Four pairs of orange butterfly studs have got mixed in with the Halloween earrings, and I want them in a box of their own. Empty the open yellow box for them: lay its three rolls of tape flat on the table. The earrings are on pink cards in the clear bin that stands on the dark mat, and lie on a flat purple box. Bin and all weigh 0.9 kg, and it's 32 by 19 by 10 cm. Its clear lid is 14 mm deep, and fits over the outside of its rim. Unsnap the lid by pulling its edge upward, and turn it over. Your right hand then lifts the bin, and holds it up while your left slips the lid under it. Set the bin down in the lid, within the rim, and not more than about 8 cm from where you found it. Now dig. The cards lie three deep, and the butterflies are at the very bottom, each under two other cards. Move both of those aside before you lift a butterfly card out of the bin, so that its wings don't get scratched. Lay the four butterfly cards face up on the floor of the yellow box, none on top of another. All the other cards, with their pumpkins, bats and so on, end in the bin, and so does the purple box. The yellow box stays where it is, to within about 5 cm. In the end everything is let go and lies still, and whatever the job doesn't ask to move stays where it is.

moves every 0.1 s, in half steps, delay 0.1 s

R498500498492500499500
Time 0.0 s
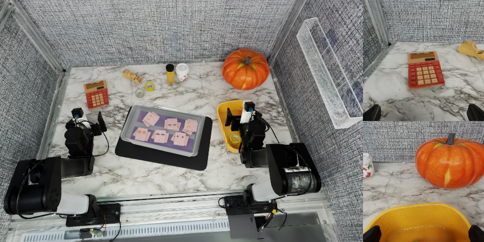C562 R565694372493521597600501507092 L404692362479521596598504521093

R498498494484498497500
R497494490470496496500
R495488488460494493500
R493500483448492492493
R492524473438492491493
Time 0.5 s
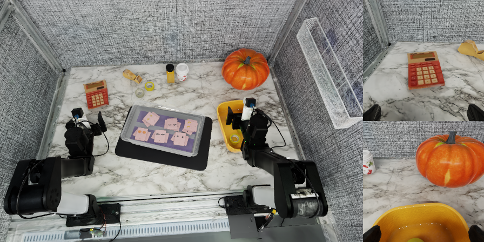C562 R564688372492532595600500508090 L404692362479521596598504521093

R493542463430492491493
R493544457428490491500
R493532455431490489495
R491520455434490491500
R491520455434490491494
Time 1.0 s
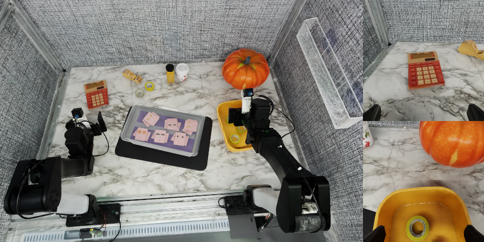C562 R564689369492563577599498512081 L404692362479521596598504521093

R494526451432490491500
R492526449432490491495
R490520447434488491500
R491516453450490494500
R491512453454490495500
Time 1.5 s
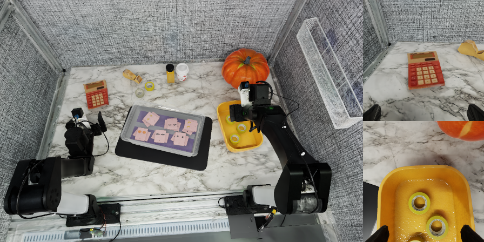C562 R563690366493586551599499516075 L404692362479521596598504521093

R491510453452490494500
R491502463456492495495
R490500467460492495495
R493502465468492496500
R494504467474494496500
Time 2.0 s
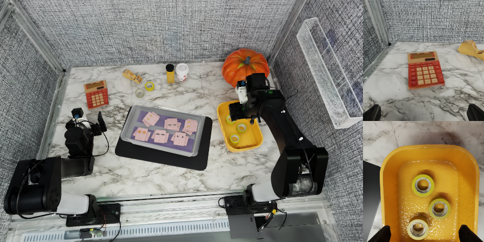C562 R563690362494595531598500519071 L404692362479521596598504521093

R494502473482494497500
R495500482488494497500
R495498488492496497500
R497498492494496498500
R494498494494496498500
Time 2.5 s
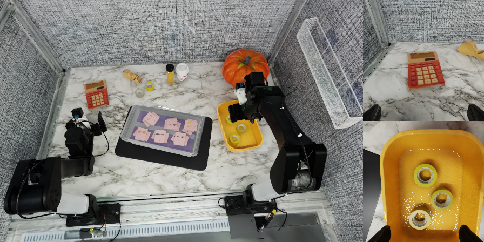C562 R562691359494597525598501520071 L404692362479521596598504521093

R496498496
R498500496
hold
hold
hold
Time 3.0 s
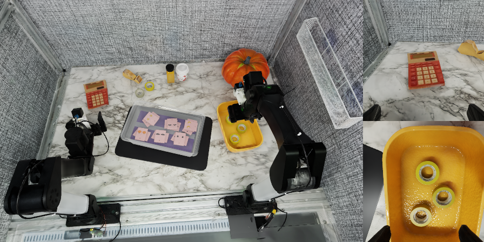C562 R562691358494597523598501521071 L404692362479521596598504521093

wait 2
R499516514
R496530528
R495552546502502500493
R494564560504504500493
R494560560506504502500
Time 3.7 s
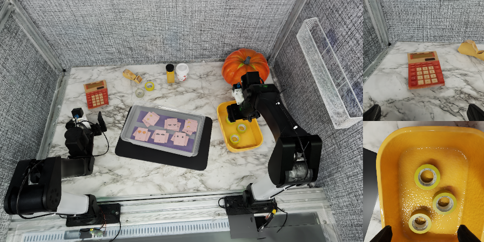C562 R561697363495598521598501522065 L404692362479521596598504521093

R494562554506504502500
R494560548508504503500
R495544536508504503500
R496546522506504502500
R497546512504504500500
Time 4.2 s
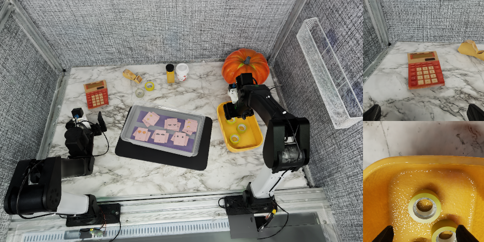C562 R561707371495597523598500521065 L404692362479521596598504521093

R498542506
R498542502
R500536502
R502534500
R500530500
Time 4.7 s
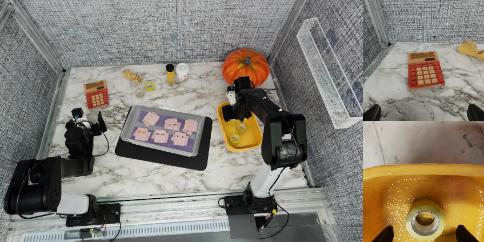C562 R560713372495597523598500521065 L404692362479521596598504521093

R500530498
R502530498
R500530496
R500528494
R500524494
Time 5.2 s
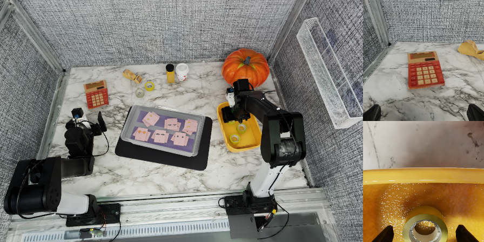C562 R560717372495597524598500521065 L404692362479521596598504521093

R500520494
R500516494
R500516494
R500516494
R501516492
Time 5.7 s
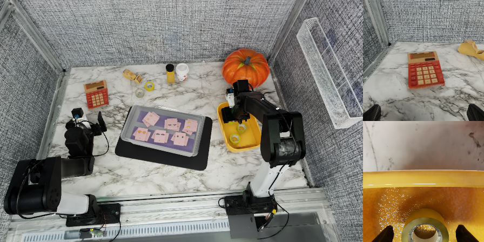C562 R560717372495597525598500521065 L404692362479521596598504521093

R501512492
R500506496
hold
hold
R500500500500500500476
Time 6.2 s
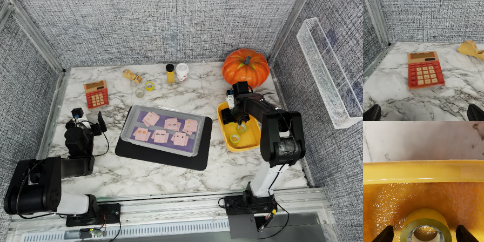C562 R560719371495597524598500520065 L404692362479521596598504521093

R500500500500500500476
R500500500500500500487
R500500498500500500494
R500500498500500500494
R500500500500500500494
R500500498500500500504
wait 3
R500484498
R500468500
R500430500
R500392500502502502500
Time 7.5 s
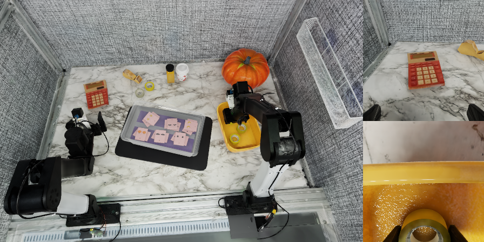C562 R560719370495598522598500520048 L404692362479521596598504521093

R495362512508504503500
R489350517510506503500
R470380526508508501500
R454416531502508500500
R458452521498506500500
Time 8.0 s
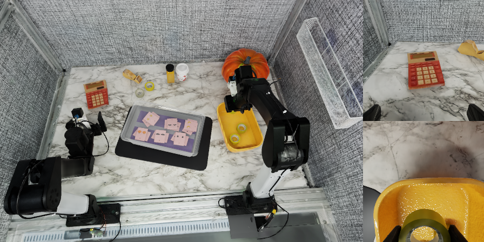C562 R556696377495596529598500518048 L404692362479521596598504521093

R456480531496508500500
R455494537496510500500
R444492554500510500500
R437486561504508500500
R437482563506510500500
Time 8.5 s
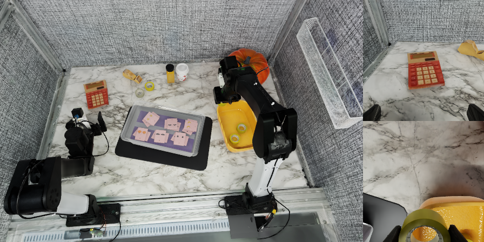C562 R544696385495596527599501515048 L404692362479521596598504521093

R441482562504510500500
R441492560504510500500
R444500558502510498500
R448506552502510498500
R450520548502510498500
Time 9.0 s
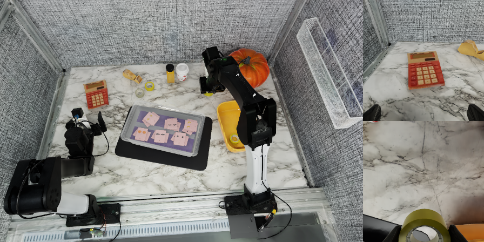C562 R530696398495595530599501512048 L404692362479521596598504521093

R454532547502510498500
R461536543502508498500
R469550536502508498500
R480552527502506498500
R488538521504506500500
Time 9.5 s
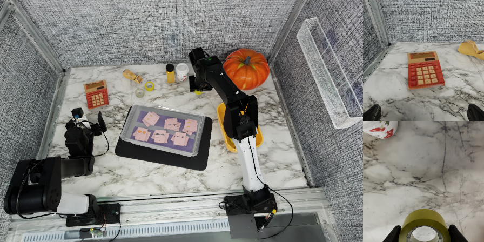C562 R521707404497596529600500509048 L404692362479521596598504521093

R494534522506504500500
R499534516506504500500
R501538512
R501530512
R499520516506500500500
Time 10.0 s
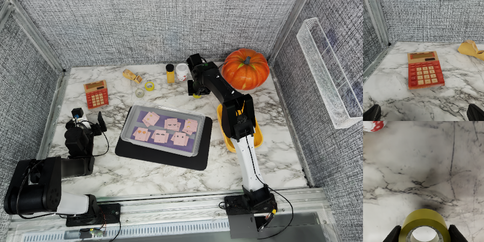C562 R521715405498596529600500507048 L404692362479521596598504521093

R499516516508500501500
R499518512
R501520510
R499508514
R499506514
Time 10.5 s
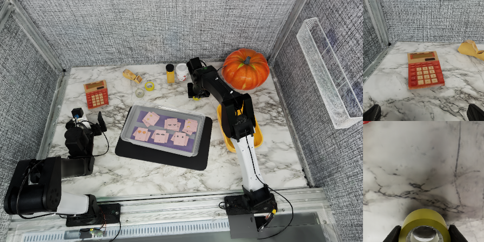C562 R520718405497595531600501507048 L404692362479521596598504521093

R501510512
R501510508
R501504508
R501504508
R501502508
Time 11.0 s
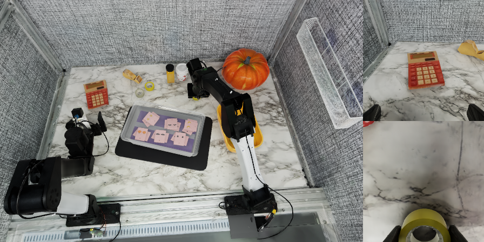C562 R520719406497595531600501507048 L404692362479521596598504521093

R501502508
R501502508
R502502506
R502500506
R500500504
R500500504
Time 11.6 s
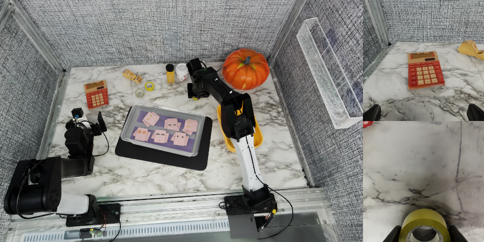C562 R520720406498595532600500507048 L404692362479521596598504521093

hold
hold
hold
hold
hold
R500500500498500500514
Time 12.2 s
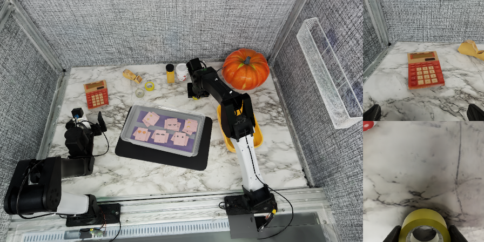C562 R520720407498594533600500507048 L404692362479521596598504521093

R500500500498500500513
R500500498498500500509
R502494494
R502492496
R502492496
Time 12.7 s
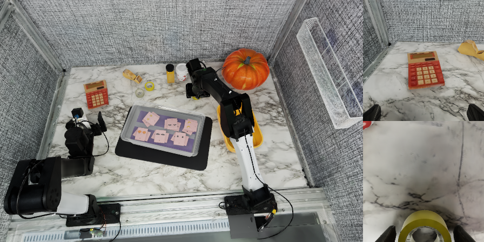C562 R520721407498595532600500507060 L404692362479521596598504521093

R500468498
R500446500
R502402500502512502500
R504370498502524502500
R528366474498536502500
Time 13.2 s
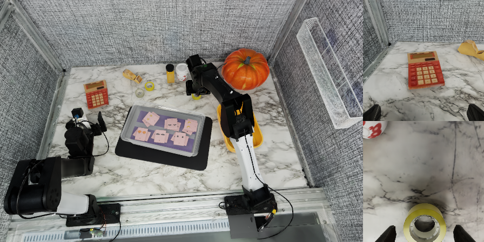C562 R520709408498594533600501504060 L404692362479521596598504521093

R550384448492546499500
R572444417482546497500
R583458416486546497500
R578456428494542500500
R578458444502540502500
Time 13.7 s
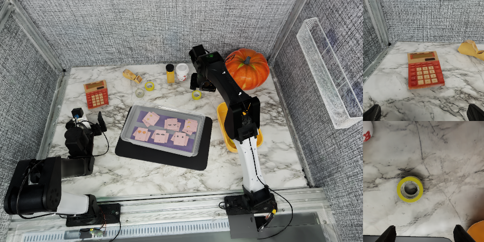C562 R529697396506597525598498481060 L404692362479521596598504521093

R576468450506540502500
R578482446506538502500
R552482470510528503500
R552480474512528503506
R554480470512530503506
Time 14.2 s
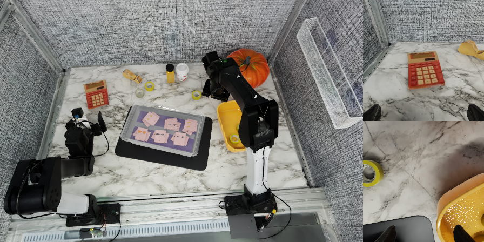C562 R541696386511597522593498464062 L404692362479521596598504521093

R570486451508534503500
R557480468510528503500
R556480470510528501500
R557484466510530501500
R568492447506534500500
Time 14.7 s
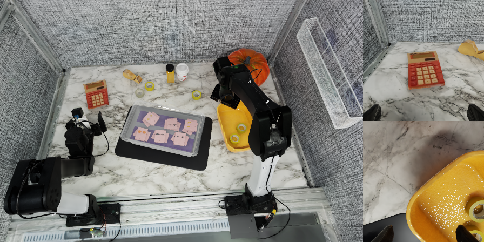C562 R551696377513597520586498450065 L404692362479521596598504521093

R555488462506528500500
R557486464508528501506
R559490460508528501506
R571496441504532500500
R555492458506526498500
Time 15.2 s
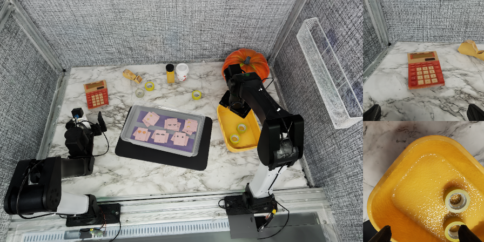C562 R563697367516597516577498436070 L404692362479521596598504521093

R547500467506524498500
R540510471506520498500
R541518467504520500500
R534508476506516498500
R521508494508512499500
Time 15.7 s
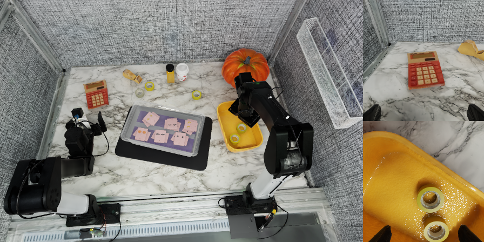C562 R570700360518598513569497427070 L404692362479521596598504521093

R510512501508508499500
R510518499506506498500
R508518497506506498500
R508516499506504498500
R508512501506504498500
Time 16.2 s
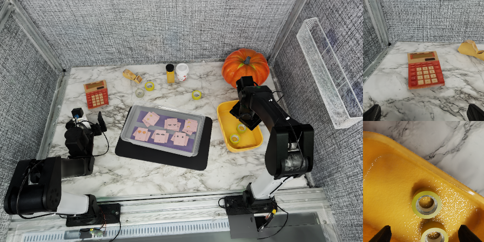C562 R571704360518597514568498427070 L404692362479521596598504521093

R508510501504504498500
R508512499504504498500
R508514497
R506512494
R508508497
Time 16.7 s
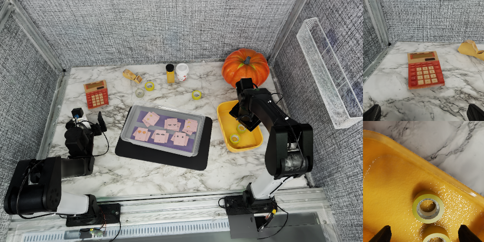C562 R571706361518597515568499427070 L404692362479521596598504521093

R508504497
R508506495
R506506494
R507506492
R506502494
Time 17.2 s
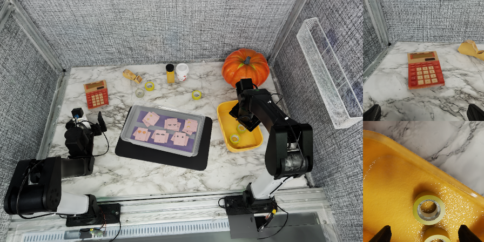C562 R571707361518597516568500426070 L404692362479521596598504521093

R506500496
R506496500
R504496500
R502496500
R500496500
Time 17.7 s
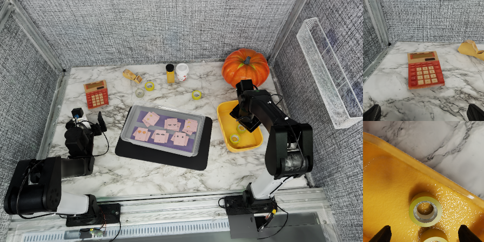C562 R572707360519597515566499425070 L404692362479521596598504521093

R500496500
R500496500
R500496500
hold
hold
hold
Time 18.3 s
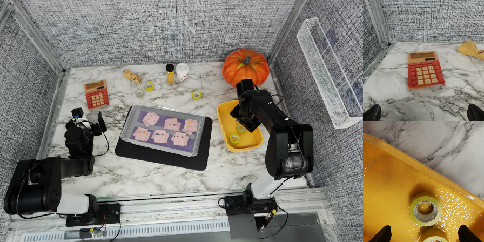C562 R572706360519597516566499425070 L404692362479521596598504521093

hold
R500514500
R500526500
R500538500
R500542504
R500542506
R499536508
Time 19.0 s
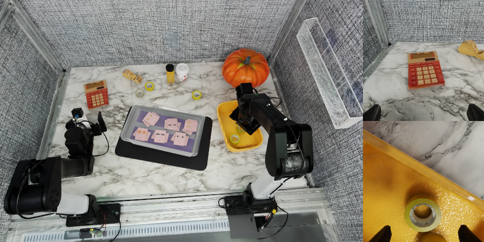C562 R572711359519597517566500425070 L404692362479521596598504521093

R499536508
R500534506
R500536504
R500536502
R500530502
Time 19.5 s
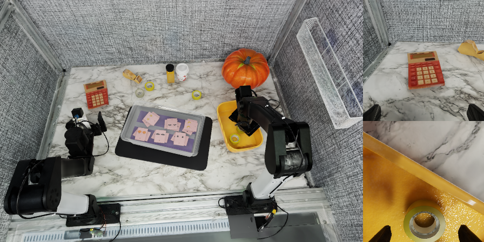C562 R572715360519597518566501425070 L404692362479521596598504521093

R500528502
R500528502
R500526500
R500524500
R498520500
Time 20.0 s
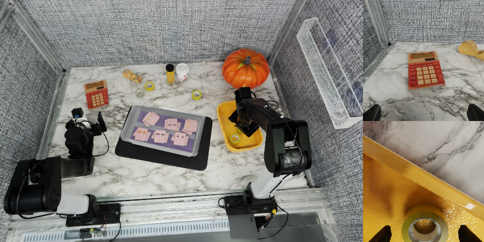C562 R572717360519597518566501425070 L404692362479521596598504521093

R498518500
R498518498
R498518498
R498516498
R498508500
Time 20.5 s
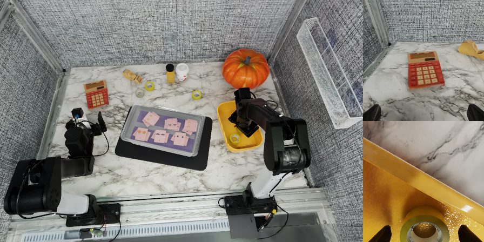C562 R572719360519597516566499425070 L404692362479521596598504521093

hold
hold
hold
R498500502500500500471
R500500500500500500471
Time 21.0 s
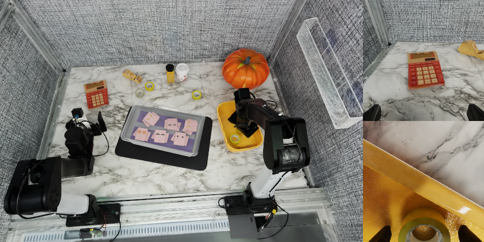C562 R572719360519597516566499425058 L404692362479521596598504521093

R500500500500500500483
R500498502500500500493
R500500500500500500493
R500498502500500500493
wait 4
R500482502
R500464500
R500428500500490500490
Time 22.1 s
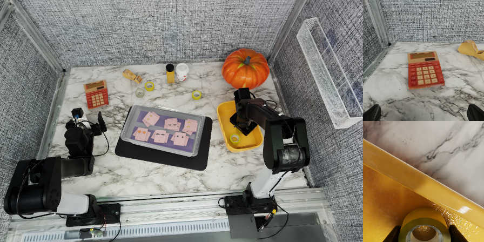C562 R572718360519597515566499425048 L404692362479521596598504521093

R500396500502480500490
R494374504502466502504
R489366507502456502500
R472400520498452502500
R458434529496450502500
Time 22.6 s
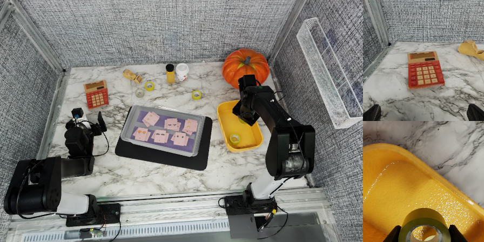C562 R571698365516596522578501438048 L404692362479521596598504521093

R458466525494458502500
R447490534492460501500
R441500544492462501500
R435498559496462502500
R451494542500472502500
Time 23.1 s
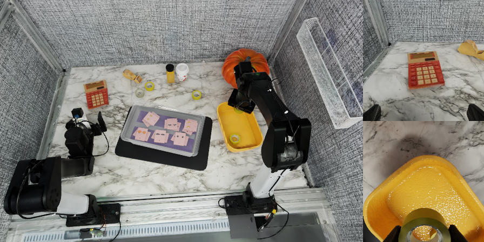C562 R563694375511597522591499458048 L404692362479521596598504521093

R451492542500472502500
R448492546500472502500
R437492565500466502500
R449496544500474504500
R451504538498472504500
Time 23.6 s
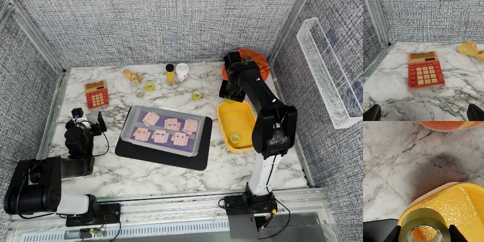C562 R553694387508597525596499474048 L404692362479521596598504521093

R449508540496470502500
R440510558498466502500
R436528557498462502500
R438542548498462504500
R445546542498464504500
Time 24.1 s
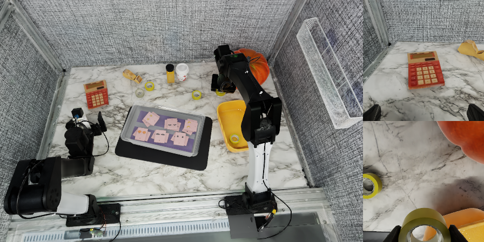C562 R545698398504597524600499491048 L404692362479521596598504521093

R453556537498470504500
R457556533502474504500
R466544522504480504500
R473540516506486504500
R479538510504492504500
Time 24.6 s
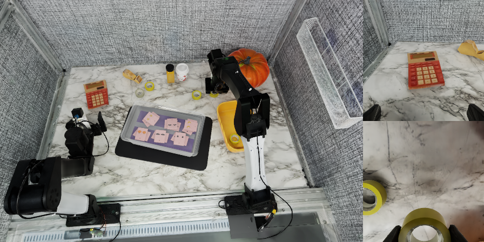C562 R541709403501597523600498504048 L404692362479521596598504521093

R482542505502494504500
R484538505502496504500
R484536503502496504490
R484532501502496504504
R484530501502496504500
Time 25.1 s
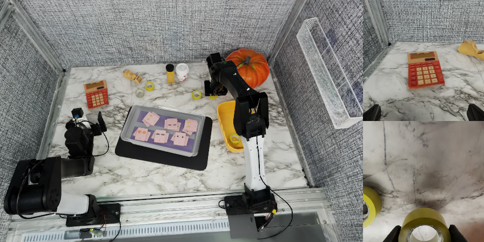C562 R540715403501597523600498505048 L404692362479521596598504521093

R484528501502496504500
R484524501502496504500
R484524501500496504500
R484526499500496504500
R484522499500496504500
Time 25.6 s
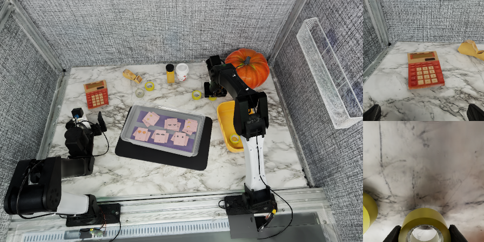C562 R540718404501597524600498505048 L404692362479521596598504521093

R484516497500496504500
R484512497500496504500
R484512497500496504500
R484512495500496504500
R484512495498496504500
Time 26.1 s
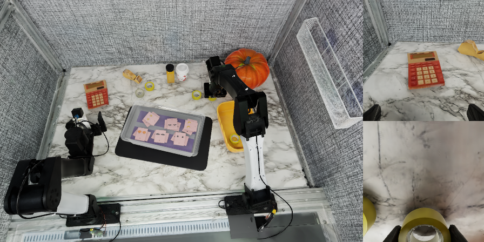C562 R540719404500597525600498505048 L404692362479521596598504521093

R486508495
R490502499
R496500502
R500500502502500500490
R502500502502500500504
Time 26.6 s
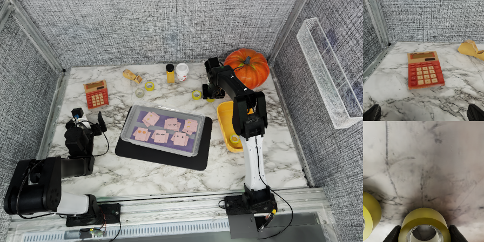C562 R538720403498597524600500507048 L404692362479521596598504521093

hold
hold
hold
R502498498500500500514
R502498498500500500513
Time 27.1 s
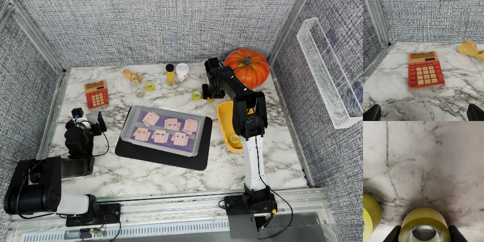C562 R538720404498597524600500507051 L404692362479521596598504521093

R502498498500500500509
R502496500
R502494502
R502494502
R500470502
R500446502
R502400498496498502500
